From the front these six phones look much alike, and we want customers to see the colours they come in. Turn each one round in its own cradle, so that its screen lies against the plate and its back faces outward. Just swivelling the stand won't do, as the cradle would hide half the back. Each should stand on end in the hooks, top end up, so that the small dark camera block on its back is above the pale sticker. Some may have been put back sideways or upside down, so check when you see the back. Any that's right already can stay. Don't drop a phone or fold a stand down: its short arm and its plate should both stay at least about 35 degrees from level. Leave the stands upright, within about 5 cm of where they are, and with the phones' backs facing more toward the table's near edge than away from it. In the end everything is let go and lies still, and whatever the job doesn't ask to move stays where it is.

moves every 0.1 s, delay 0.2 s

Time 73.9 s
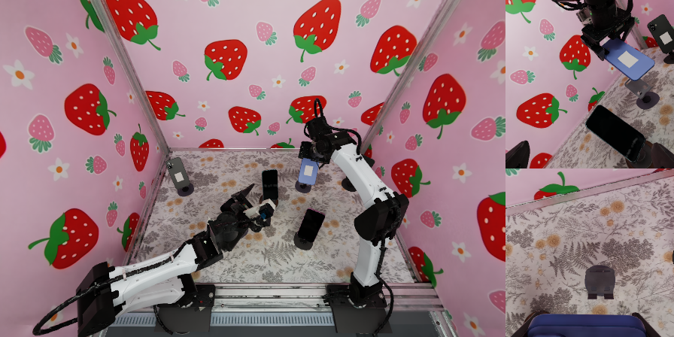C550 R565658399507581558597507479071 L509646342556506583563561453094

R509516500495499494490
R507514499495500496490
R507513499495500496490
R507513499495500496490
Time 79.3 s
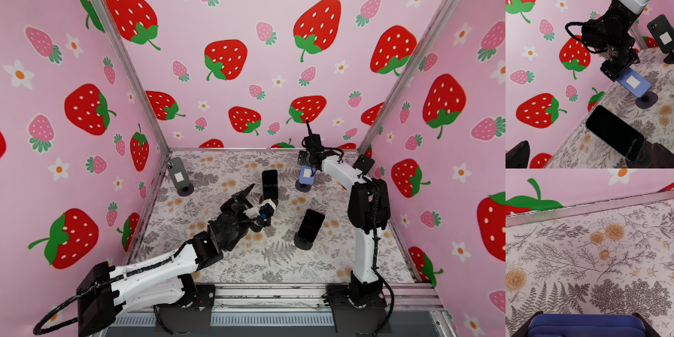C550 R573688420514573567598500479071 L510646342556506583563561453094

hold
R499500499500499500526
R499500499500499500526
R499499500500499500518
R499498501
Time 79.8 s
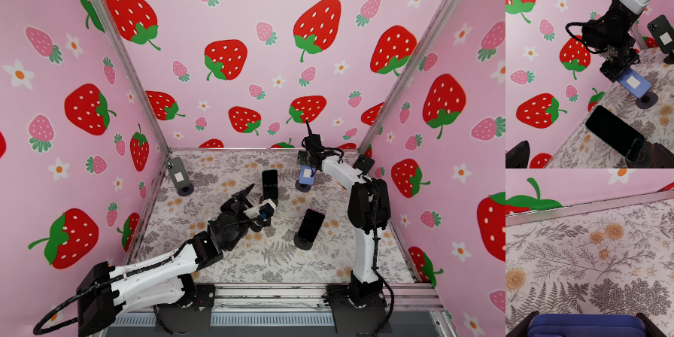C550 R573688419514573567598500479095 L510646342556506583563561453094

R499498501
R499498501
R498497497499500501500 L509503499496497498500
R497496493 L518506498492495495500
R496493489498500501500 L527516495486493494500
R495491486 L526525495483490494500
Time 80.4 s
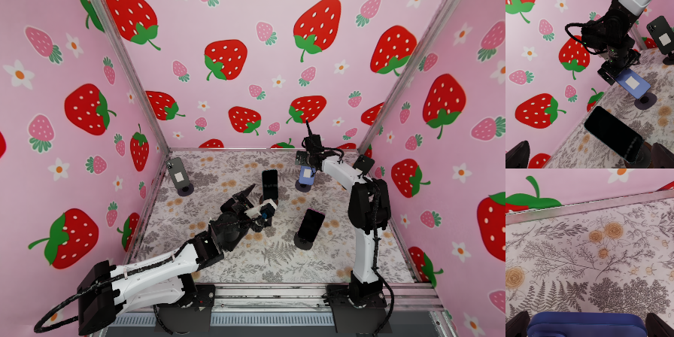C550 R573687419514573567598500479095 L513646341556507582564559451094

R496495486 L517525497485489496500
R497494484 L515530497484488497500
R498493483497501500500 L515532496482487497500
R498493483497501500500 L516531495483489497500
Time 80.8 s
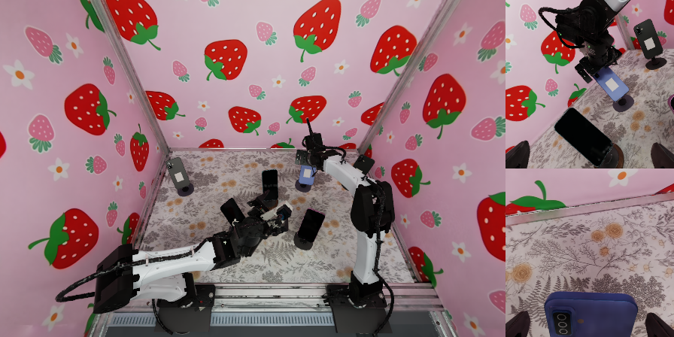C550 R571683416513573567598500481095 L524651338553516583570548447094

R498482482 L517535493482489498500
R498475482499502500500 L516538493481488498500
R498474484 L515536493483489499500
R497466485 L515538493482489499500
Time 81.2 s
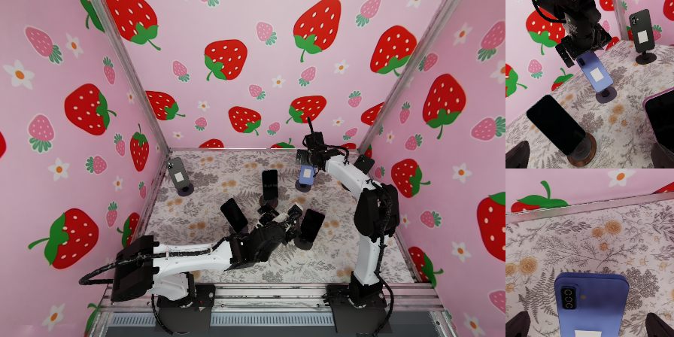C550 R571677411513573567598500481095 L534658335549527583576534445094

R498461485 L514539492482489500500
R499463485 L513537493483489500500
R500466485 L514539491482490501500
R500472486 L511539491483490502500
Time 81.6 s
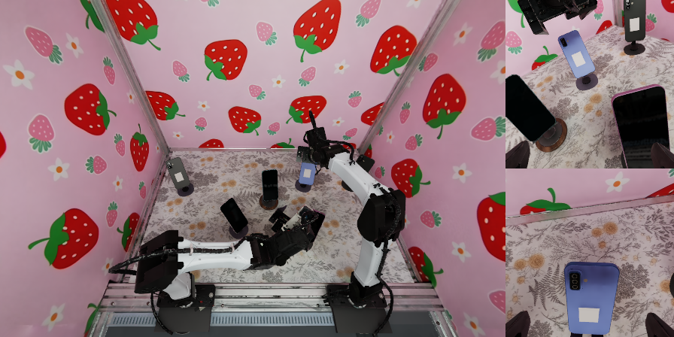C550 R569665407513572568598500481095 L543666332545539580581520445094

R500479487 L510537490483491502500
R500487490 L504532491487493504500
R500491493 L501529492488494504500
R500493495 L499527494490495505500
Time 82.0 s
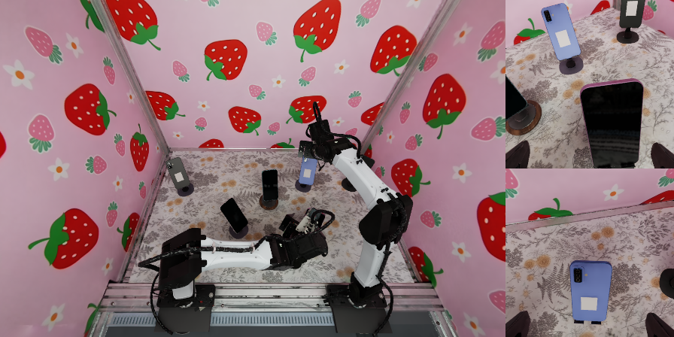C550 R569657404513572568598500481095 L551673330541549577586508449094

R500493497500501500500 L500526494491495505500
R499494498 L498525494492496506500
R499494499 L497523495493497506500
R499494500 L495520496494498506500
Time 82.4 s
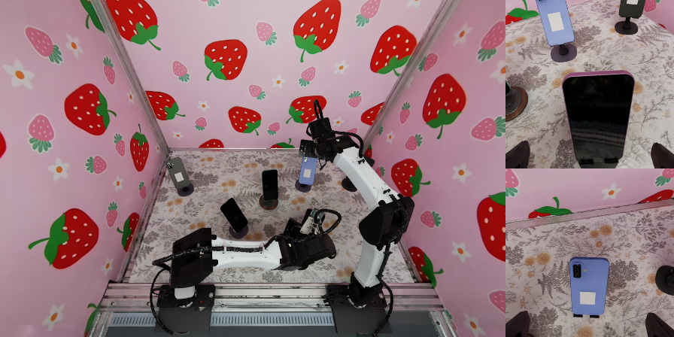C550 R569655402513573567598500481095 L554677328539554575588502453094

R499494500 L495519496494498506500
R499496501 L496519496495498506500
R499497501 L497520497495497507500
R499497501 L494519497496498507500
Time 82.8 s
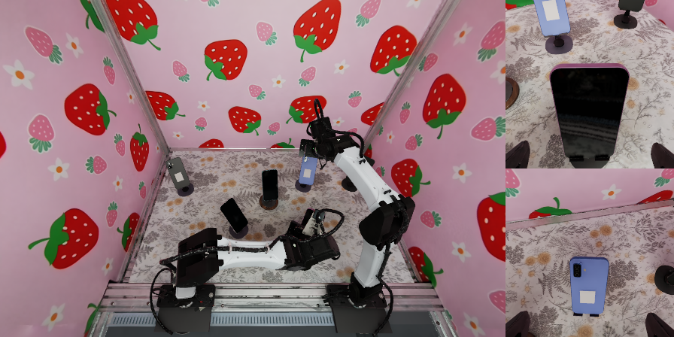C550 R569654402514573567598499481095 L556679328539557573589497454094

R499497501 L491517497497499508500
R499498501 L488515498498499508500
L488514498499499508500
R500502501 L489514498499500508500
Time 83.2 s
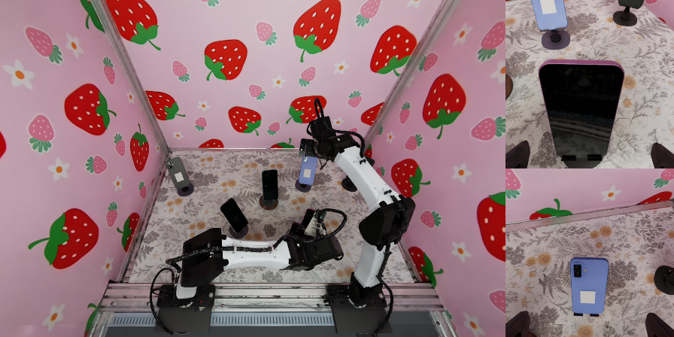C550 R569653402514572568598500480095 L557680327538558572590496456094

R500503501 L489514498499500508500
R500503502 L490513499499500508500
R500504502 L492511499500500506500
R500504501 L494508500500500505500
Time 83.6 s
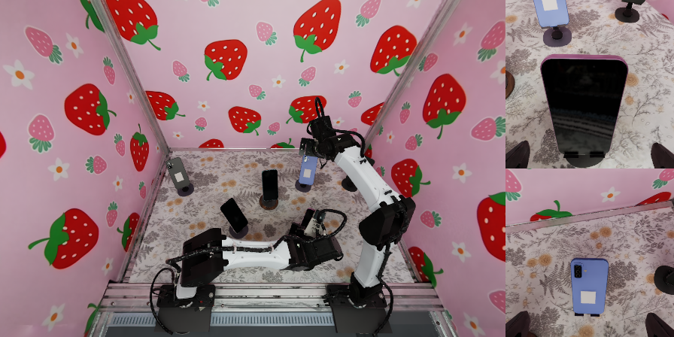C550 R569652402514572568598500480095 L556681327536560571590498456094

R500504501 L496505500
R500504501 L497503500
R500504501 L498502501
R500504501 L499502501
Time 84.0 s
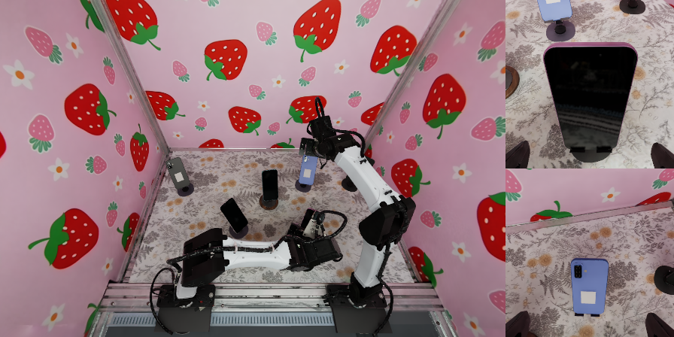C550 R569652402514572568598500480095 L555683327534562571590501456094

R500504501
R500504501
R500504501
R500503501
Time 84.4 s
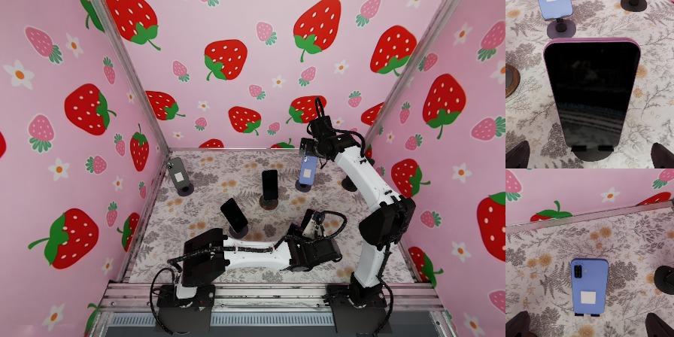C550 R569652402514572568598500480095 L555684327534562571590502456094

R500502501
hold
hold
hold
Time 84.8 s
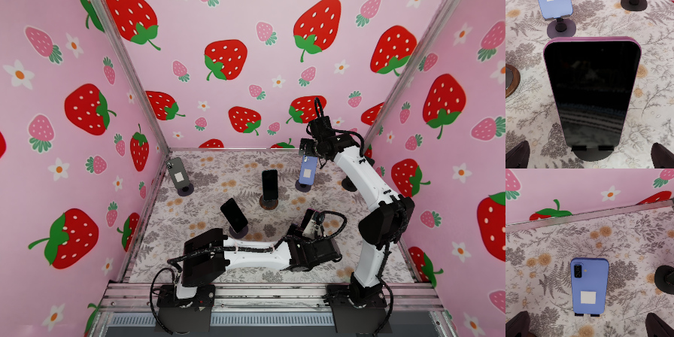C550 R569653402514573567598500480095 L555684327534562571590502456094

hold
L500500505496499501500
L499501509492499503500
L502501511488499504500
L505500512486500503500
L507504511487501503500
L507510508488502503500
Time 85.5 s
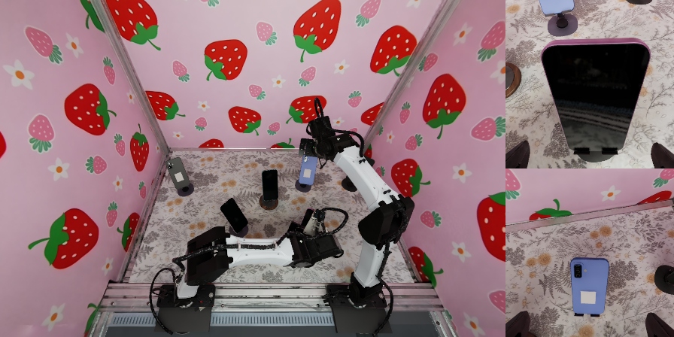C550 R569653402514573567598500480095 L556684330530567568590503457094

L509513508491502501500
L511511509494502499500
L512506508496503497500
L513501508498502496500
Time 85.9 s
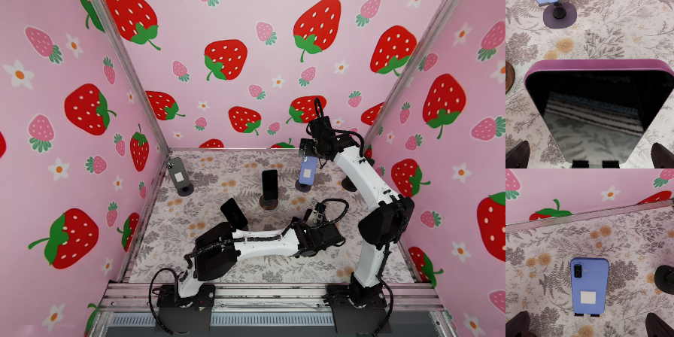C550 R569653402514573567598500480095 L557689334527573563590504457094

L513498508498502495500
L513498508498502495500
L511497507498502495500
L510497503497501496500
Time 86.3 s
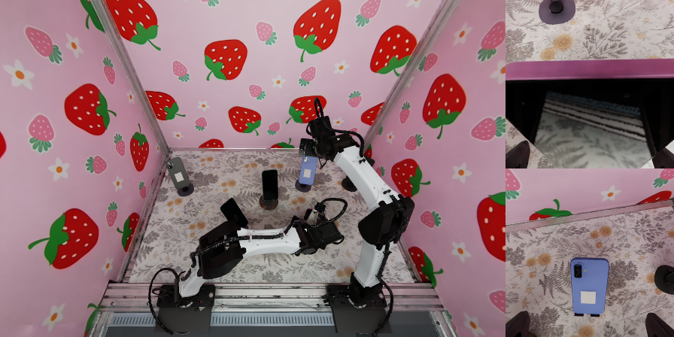C550 R569653402514573567598500480095 L558692336527573562590504456094

L508498500497501496500
L508499498496501497500
L507498498497500497500
L507498498497500497500
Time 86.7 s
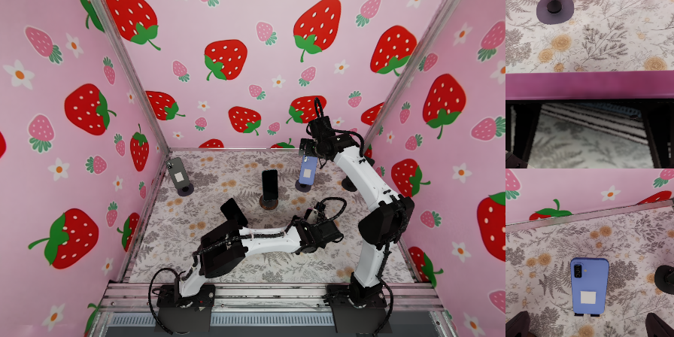C550 R569653402514573567598500480095 L558693336528573562590504456094

L506496498497500497500
L506494499497500496500
L506493500497500496500
L506493499497500496500
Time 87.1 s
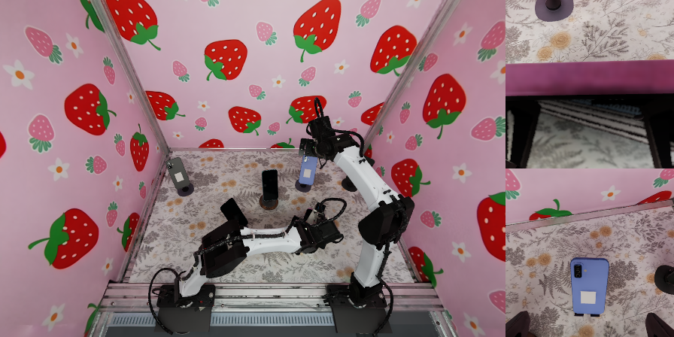C550 R569653402514573567598500480095 L558694336527574562589504456094

L505494499498500497500
L503497499
hold
hold
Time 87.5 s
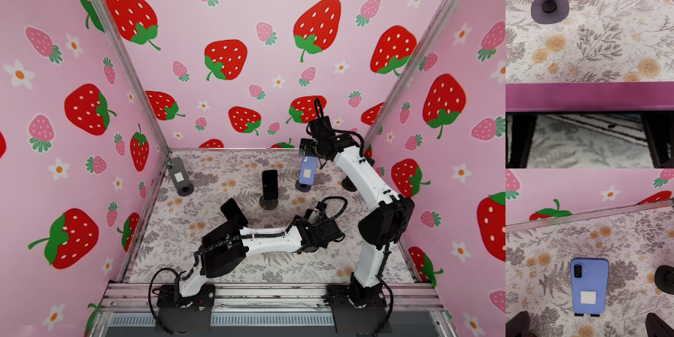C550 R569653402514573567598500480095 L560692336530574561589501455094

hold
hold
hold
hold
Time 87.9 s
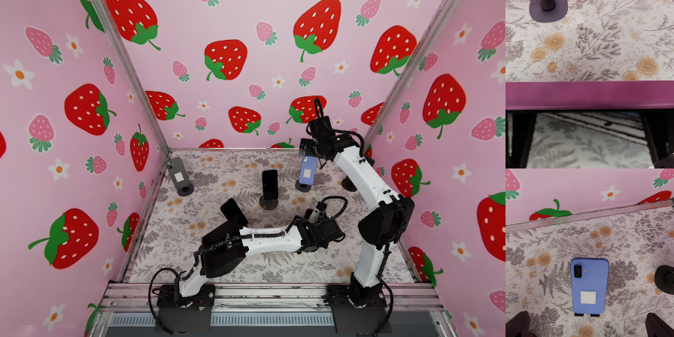C550 R569653402514573567598500480095 L560692336530574560589500455094

L500500501500500500465
L499500501500500500465
L499501500500500500481
L500501500500500500489
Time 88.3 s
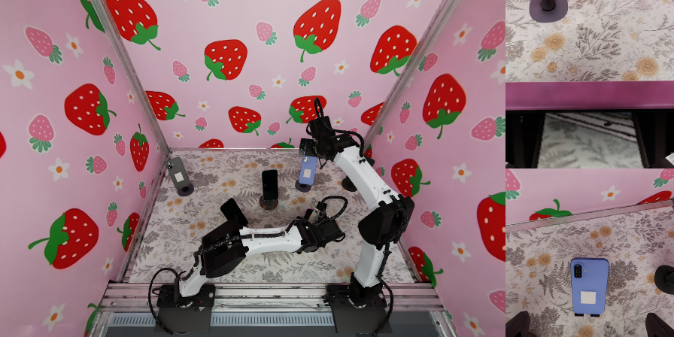C550 R569653402514573567598500480095 L560692336530574560589500455071

L500501500500500500489
L500501500500500500489
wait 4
R498497490498495501500 L497499501499500502490
R496495480496490502500 L495497501499500503490
R497483471497487504500 L495490502499500503490
R499469463499485505500 L496484503
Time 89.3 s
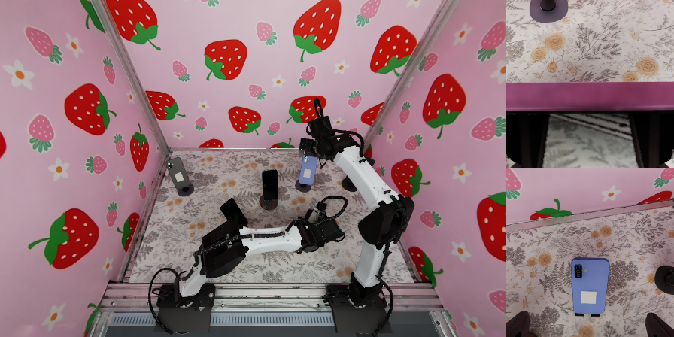C550 R568654402512574567598500482095 L560692336529575560589500455071

R501461464501487505500 L498481503
R502450459503485506500 L500469502501502498490
R500447455503482506500 L500459501501504496490
R498450453503480506500 L497458500501507494490
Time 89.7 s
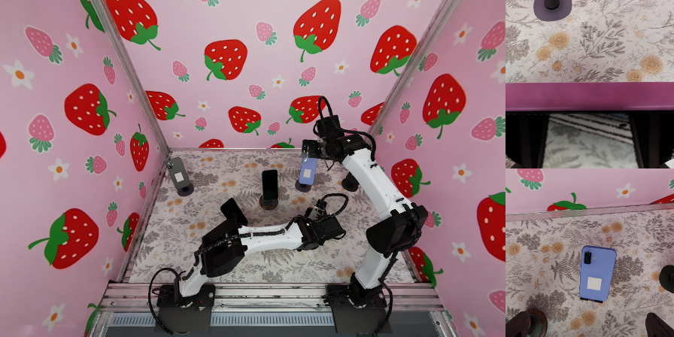C550 R567645394500573568600505495095 L559690336527577558590502456071

R497451453504480507500 L495455500502510491490
R496460457503481506500 L495455499502511490490
R494466457502480506500 L493456499503515488490
R492469456502479506500 L495457499503519486490
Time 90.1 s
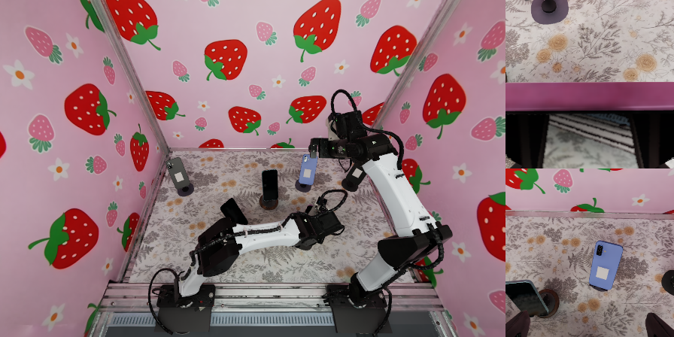C550 R567631383484570570599511511095 L557685336531578555586500450071

R493475461501482505500 L496463499503517486490
R493473458503480506500 L498457499503520484490
R491472455504478507500 L500454498503523482490
R490478452502476508500 L497452496503526481490
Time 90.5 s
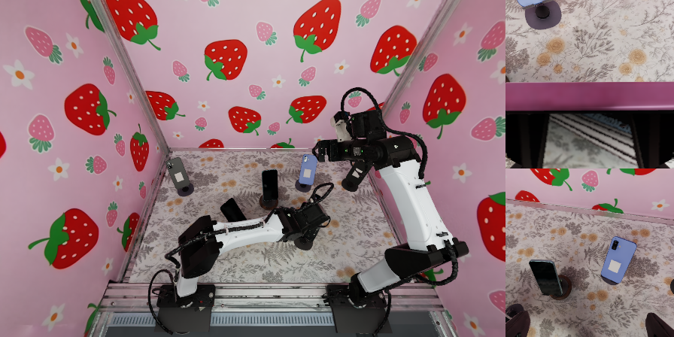C550 R565625374470568567595516527095 L552681337543577547579494438071

R487484451501474508500 L496449496503528479490
R485490452501473509500 L497447495504529478490
R483494454500472509500 L498447492504531478490
R482497455501472509500 L498448490504531479490
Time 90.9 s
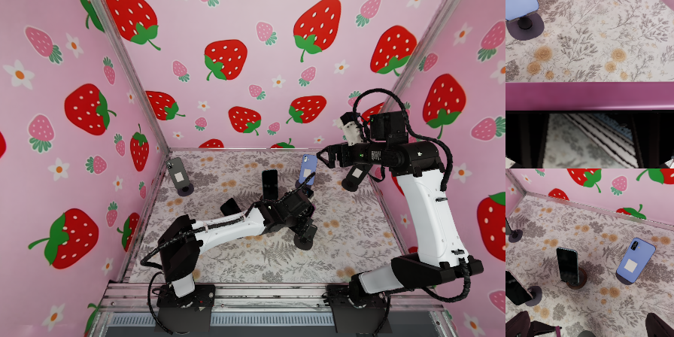C550 R564618364452562562586521546095 L546675338560573534564483425071

R481495457502472510500 L497449488503532479490
R480498458502472510500 L496445487504533478490
R480497459503472510500 L495442486505533477490
R479500461503472510500 L494442484505533478490
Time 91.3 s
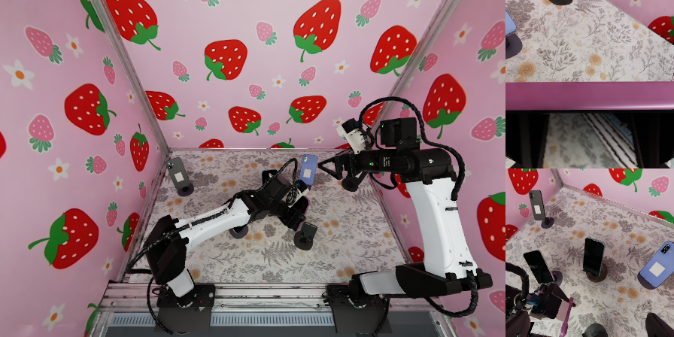C550 R560618355435557550572526564095 L542668339575565516542473413071

R480502463503472511500 L494441483505534477490
R480504466503473511500 L494441483505533478490
R482504470502476510500 L494449483504530480490
R484503472502479509500 L495461482503527483490
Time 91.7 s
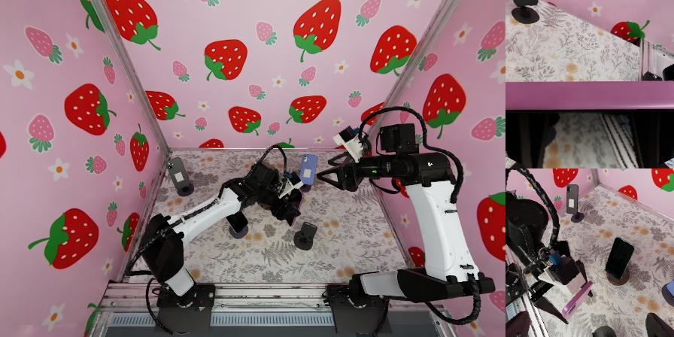C550 R555620348421551535553528580095 L538657340585553497516468407071

R488500477501485507500 L497473481502521487490
R489501479500487507500 L497475482502519488490
R490502480499488506500 L497474485502517488490
R491503481498488506500 L497471488502516488490
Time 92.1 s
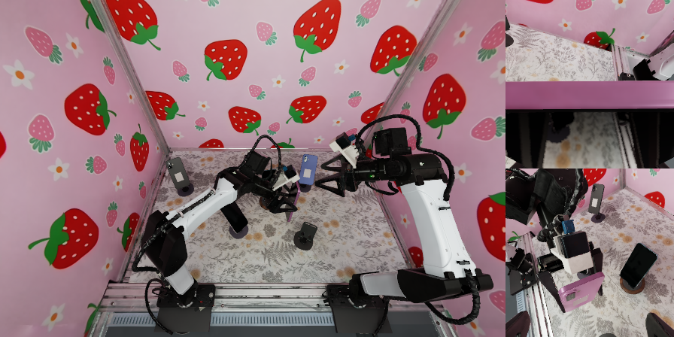C550 R552621345415547525541526587095 L537653339587545482497468405071

R490503481498488506500 L495472489502515488490
R491503483497490506500 L496475488502513489490
R491504484496490505500 L496476488502512490490
R491504484496491505500 L497477489502512490490
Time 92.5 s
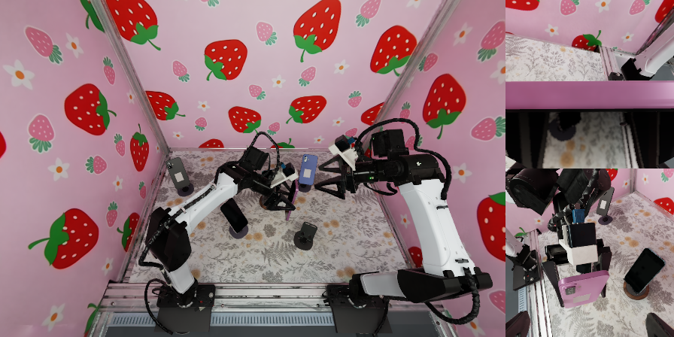C550 R551622343413544521534524591095 L535649339588541475487469406071

R492503485496492505500 L498478490502510490490
R494502486496493504500 L499480490501508491490
R495500487496495504500 L499482489501507492490
R495499487495495504500 L500482489501506493490
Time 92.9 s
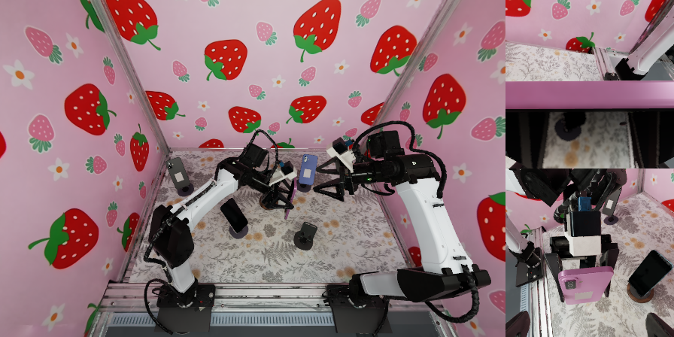C550 R550624343412544518530524592095 L535648339587539471482470406071

R495499487495496504500 L500482490501506493490
R495499487495496504500 L500482491500506493490
R496499489495496504500 L500483492500505493490
R498499491496497503500 L500487493500504495490
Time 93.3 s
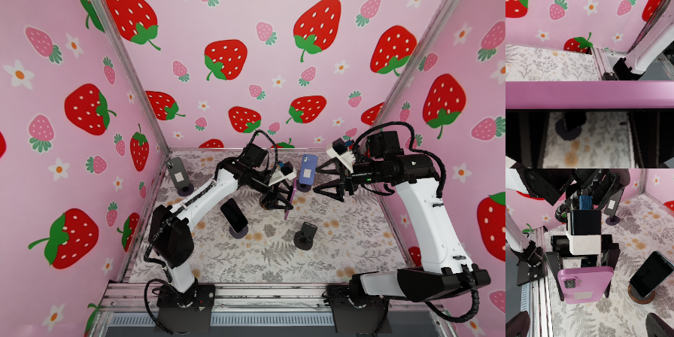C550 R549624342411543516528525593095 L535647338587538469480471406071

R499499494498498502500 L500493495500502497490
R500500497 L500495497
L499497498
L499497499
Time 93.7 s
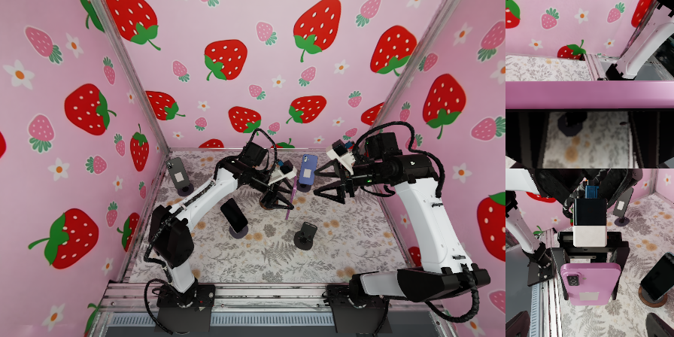C550 R548623340409541512525529593095 L535644337588534466475471407071

L500498499
L499498500
L499498500
L500498499
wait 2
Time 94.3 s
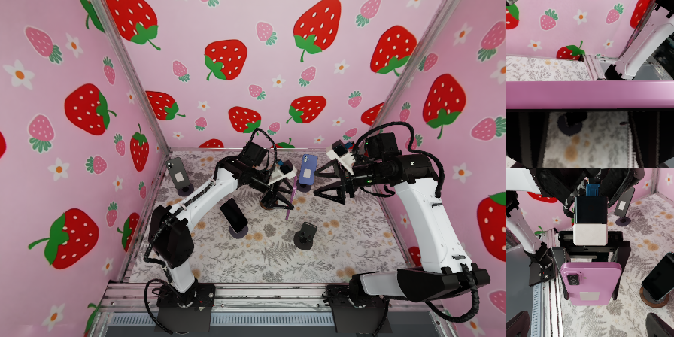C550 R548623339409541511525529592095 L535644337588534466475472407071

hold
L500503501
L500504501
L500504501
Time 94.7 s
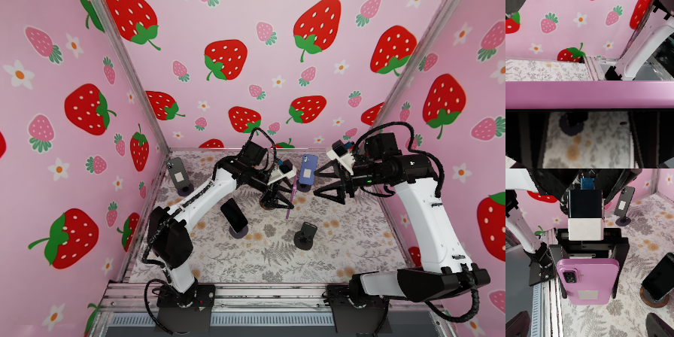C550 R548623339409541511524529593095 L535643336588533467475473407071

L500504501
L500504501
L500503501
L500503501
L500502501
L500502501
R497500503502501499500 L500502501
R495500506503502499500 L500502500
R491502506503502499500 L500502500
R489504506503503498500 L500502501
R487506507502503499500 L500502501
R487506508502503499500 L500502501
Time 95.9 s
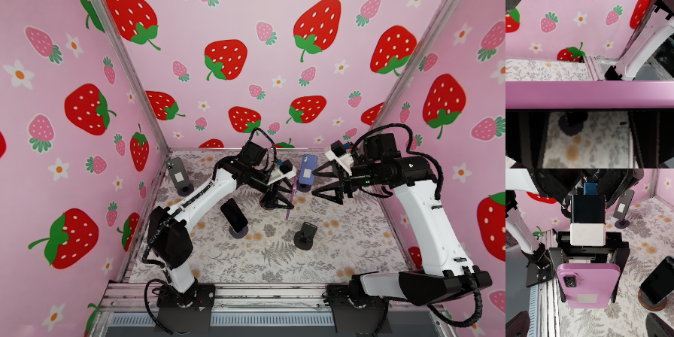C550 R546624339409540512524526593095 L535643336588533466475473407071

R486505509501503499500
R486504510501503499500
R486504510501503500500
R487504509502503500500
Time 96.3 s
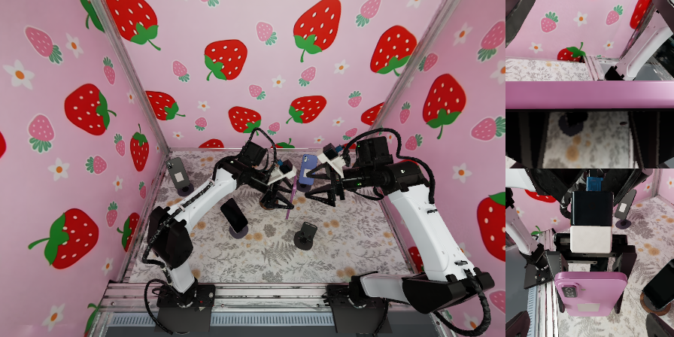C550 R542626340409540512524526594095 L535643337588534467475473407071

R487503509502503500500
R486502509502503500500
R486501509502503500500
R487502508502504500500
